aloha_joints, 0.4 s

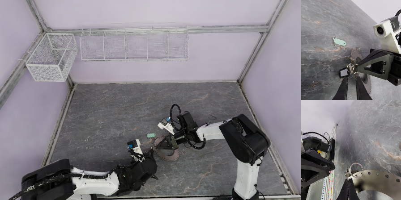R joints 30 113 52 6 -67 4, 250 14 70, -26 91 -33, 61 -11 -79, 2. L joints -68 77 21 19 -41 -67, 211 58 92, 82 -32 -47, 1 -81 58, 12. Camera -119 62 871, 64 -1 -77, -2 -100 0
[-1.186, 1.335, 0.358, 0.327, -0.715, -1.175, 0.14, 0.516, 1.966, 0.901, 0.102, -1.166, 0.065, 0.02]

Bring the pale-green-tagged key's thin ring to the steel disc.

[-0.884, 1.193, 0.388, 0.219, -0.274, -0.988, 0.14, 0.518, 1.965, 0.902, 0.101, -1.164, -0.225, 0.00]
